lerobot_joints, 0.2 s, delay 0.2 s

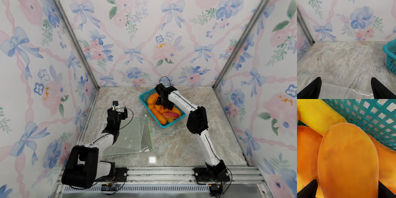R joints 32 142 134 -71 13 55, 466 -57 78, 27 -7 -96, -40 -91 -4, 87. L joints -8 74 25 34 -11 1, 387 283 168, 96 5 -26, 4 -100 -5, 81. Camera -113 73 882, 63 0 -78, 0 -100 0
{"right_j1.pos": 32.0, "right_j2.pos": 141.6, "right_j3.pos": 134.3, "right_j4.pos": -70.8, "right_j5.pos": 12.5, "right_j6.pos": 54.6, "right_grip.pos": 94, "left_j1.pos": -8.0, "left_j2.pos": 74.3, "left_j3.pos": 25.2, "left_j4.pos": 33.6, "left_j5.pos": -11.2, "left_j6.pos": 0.5, "left_grip.pos": 87}

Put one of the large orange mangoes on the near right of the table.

{"right_j1.pos": 31.5, "right_j2.pos": 141.6, "right_j3.pos": 132.2, "right_j4.pos": -68.7, "right_j5.pos": 13.5, "right_j6.pos": 54.3, "right_grip.pos": 89, "left_j1.pos": -10.6, "left_j2.pos": 76.9, "left_j3.pos": 38.3, "left_j4.pos": 14.9, "left_j5.pos": -5.7, "left_j6.pos": 2.8, "left_grip.pos": 87}
